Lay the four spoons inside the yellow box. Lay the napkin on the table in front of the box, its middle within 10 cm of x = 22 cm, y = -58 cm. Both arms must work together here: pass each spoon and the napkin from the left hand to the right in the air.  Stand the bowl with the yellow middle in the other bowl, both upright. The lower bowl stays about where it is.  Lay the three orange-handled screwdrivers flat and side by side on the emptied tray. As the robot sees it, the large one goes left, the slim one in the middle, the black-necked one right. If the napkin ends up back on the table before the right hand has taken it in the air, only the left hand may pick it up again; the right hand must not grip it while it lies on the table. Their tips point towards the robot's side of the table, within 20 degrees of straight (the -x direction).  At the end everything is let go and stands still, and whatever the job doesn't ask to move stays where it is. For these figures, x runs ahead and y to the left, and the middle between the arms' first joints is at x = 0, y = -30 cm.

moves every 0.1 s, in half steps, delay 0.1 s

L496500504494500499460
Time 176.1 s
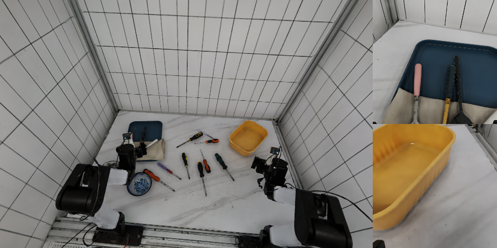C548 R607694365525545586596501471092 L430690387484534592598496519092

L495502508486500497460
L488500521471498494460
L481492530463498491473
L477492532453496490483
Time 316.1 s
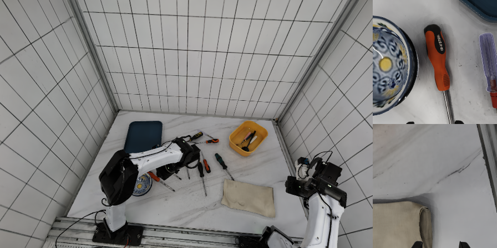C548 R614677323513587547596501471030 L471689342451586514565526571032

R506470526516494497500
R504480518512496497500
R501490510506498497500
R500498504
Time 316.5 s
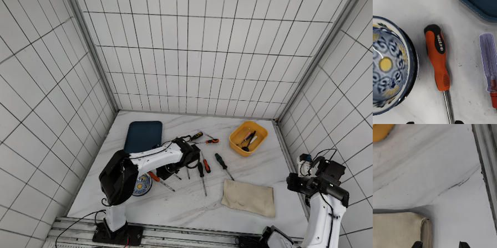C548 R615673326514583554596501473030 L471689342451586514565526571032

R500500500
hold
hold
L498516504500494502500
L495530506500490502500
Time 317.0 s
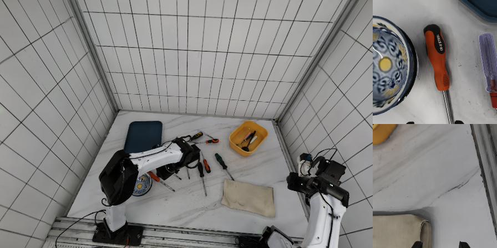C548 R616673327514583554596501474030 L471689342451586514565525571032

L491552511502482504500
L485566513505474506500
L477572514505472506500
L473570514505472506500
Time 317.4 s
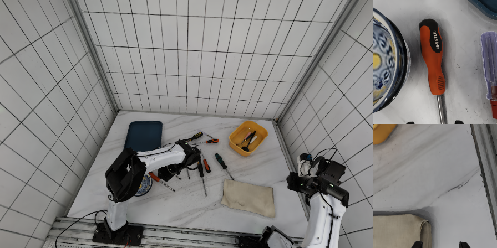C548 R616673327514583554596501474030 L472697343448585511560526576032

L479546510504480502500
L478536506504488502500
L474532502502492500500
L474526500
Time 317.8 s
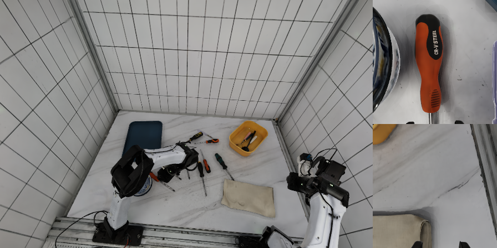C548 R616673327514583554596501474030 L470704345446584508552526581032

L472524502
L476520502
L474520500
L476518502
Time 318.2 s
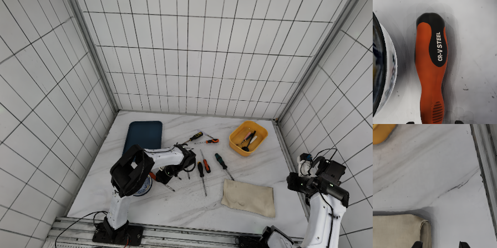C548 R616673327514583554596501473030 L467708344447584507551525582032

L480510502
L480510502
L478512502
L474512500
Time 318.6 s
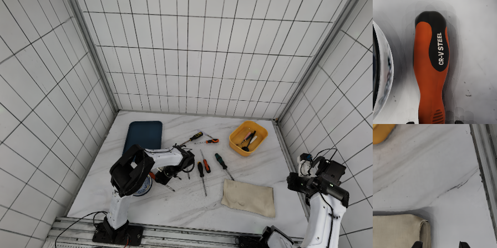C548 R616673327514583554596501473030 L466710344447585507550525583032

L476508502
L480504502
L484500503
L484500501
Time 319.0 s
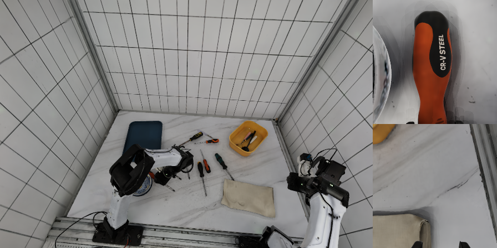C548 R616673327514583554596501473030 L465712344447585507550524583032

L482498500
L484498499
L490498499
L494498499
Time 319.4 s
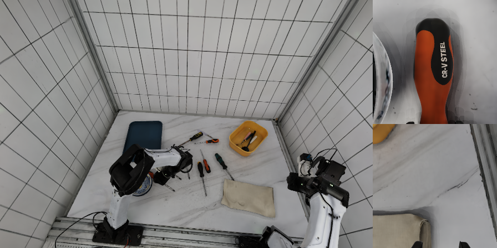C548 R616673327514583554596501473030 L464712345446584507550525583032

hold
hold
hold
hold
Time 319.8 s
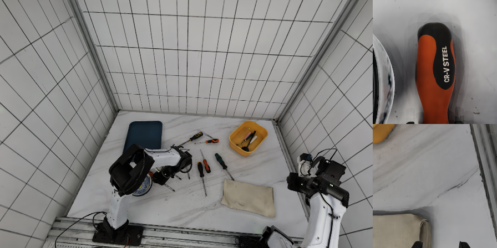C548 R616673327514583554596501473030 L463712345445583507550526582032

hold
L502498498500500498467
L502498498500500498467
L504498500502500498478
L506498499502500498478
